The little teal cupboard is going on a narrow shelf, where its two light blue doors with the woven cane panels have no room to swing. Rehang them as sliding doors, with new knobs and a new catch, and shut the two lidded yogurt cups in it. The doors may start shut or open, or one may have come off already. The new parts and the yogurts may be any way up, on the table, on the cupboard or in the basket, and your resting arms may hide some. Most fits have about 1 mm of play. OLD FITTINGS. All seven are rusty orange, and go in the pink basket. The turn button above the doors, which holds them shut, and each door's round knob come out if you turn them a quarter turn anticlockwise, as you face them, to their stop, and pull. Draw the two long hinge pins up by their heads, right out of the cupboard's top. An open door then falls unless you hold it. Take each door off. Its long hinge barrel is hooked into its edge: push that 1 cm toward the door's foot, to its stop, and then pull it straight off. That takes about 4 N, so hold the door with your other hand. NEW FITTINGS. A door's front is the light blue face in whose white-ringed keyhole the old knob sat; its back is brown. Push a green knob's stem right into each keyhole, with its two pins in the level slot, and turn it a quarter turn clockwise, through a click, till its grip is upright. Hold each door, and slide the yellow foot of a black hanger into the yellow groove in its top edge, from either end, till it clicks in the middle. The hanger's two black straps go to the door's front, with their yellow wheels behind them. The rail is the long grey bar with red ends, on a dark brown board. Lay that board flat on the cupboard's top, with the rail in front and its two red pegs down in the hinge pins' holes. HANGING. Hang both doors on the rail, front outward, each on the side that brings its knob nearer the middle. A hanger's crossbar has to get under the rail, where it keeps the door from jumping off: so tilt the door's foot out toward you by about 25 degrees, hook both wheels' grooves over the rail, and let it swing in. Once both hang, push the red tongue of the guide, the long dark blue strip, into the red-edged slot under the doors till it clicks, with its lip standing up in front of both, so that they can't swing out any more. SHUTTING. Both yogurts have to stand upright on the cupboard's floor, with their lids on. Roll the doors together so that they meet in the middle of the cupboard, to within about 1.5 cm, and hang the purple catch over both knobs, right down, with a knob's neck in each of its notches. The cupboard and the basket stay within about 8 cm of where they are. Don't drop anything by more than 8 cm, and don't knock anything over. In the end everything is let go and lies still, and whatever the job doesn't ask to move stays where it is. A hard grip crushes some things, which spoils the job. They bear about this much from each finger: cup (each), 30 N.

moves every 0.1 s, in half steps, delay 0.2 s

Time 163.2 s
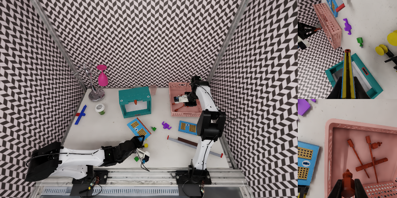C550 R561685390484596522494476597020 L485688330555542572450586489014

R576560548497524487490
R564558538495520488490
R544572523495514491490
R523578515495510491490
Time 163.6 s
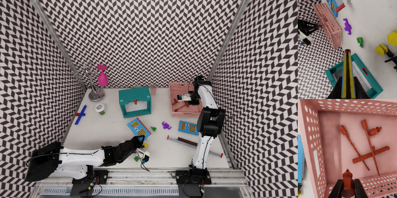C550 R569689396490597524502476597020 L485688330555542572450586489014

R513584512495506494490
R511584507492506494490
R510578502492504494490
R507576496490504495490
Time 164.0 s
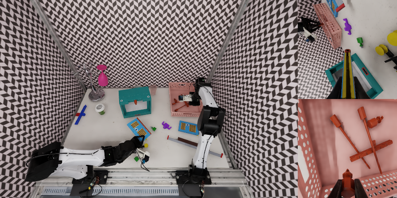C550 R573695399492596526505475597020 L485688330555542572450586489014

R506572492489504496490
R506568492489504496490
R506566492489504496490
R505568488488504495490
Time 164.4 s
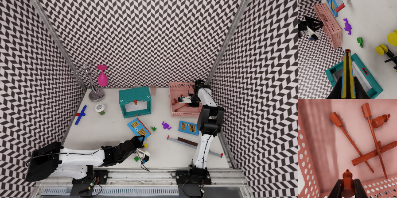C550 R573699399492596526505475597020 L485688330555542572450586489014

R505568488486504496490
R504568486486504496490
R505562488489504496490
R504556486489504496490
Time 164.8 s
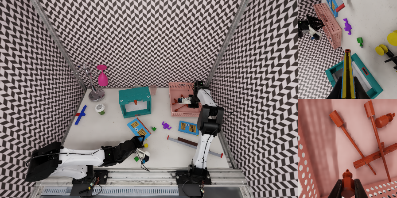C550 R573702399492596525505475597020 L485688330555542572450586489014

R505550488489504496490
R505544490489504496490
R504544489489504496520
R504544489489504496520
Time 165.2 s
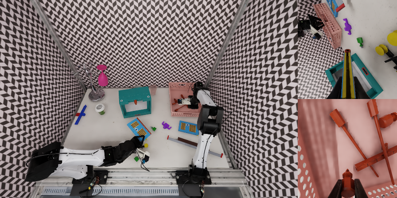C550 R573704399492597525505475597020 L485688330555542572450586489014

R504540489489504496514
R502530490492502497500
R502514493
hold
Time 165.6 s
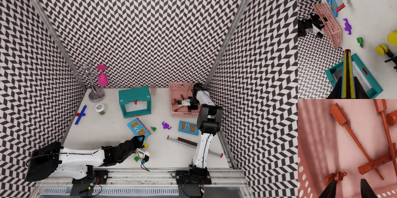C550 R574708399494597522507478597038 L485688330555542572450586489014

hold
R498496501
R498496501
R498496501
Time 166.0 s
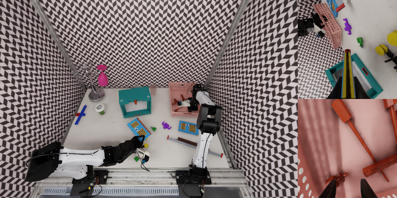C550 R574710398495598521507480598038 L485688330555542572450586489014

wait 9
R499472493497500503500 L502492499497492490490
R495446485494500502500 L503484497493486480490
R488418486494504505500 L504478499491478471490
R480402488497506508500 L506474498491476465490
R477406485496508511500 L504476499493476467490
R448426473493516522500 L502476499491474465490
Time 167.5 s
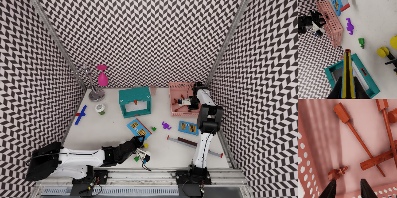C550 R574704398494598519508481598038 L486687329555540573457589484014

R423440466490524532500 L502478499489472462490
R430458468491520529500 L501484502491476471490
R425458467490522532500 L503484500490474469490
R422456464487526534500 L502486499488472468490
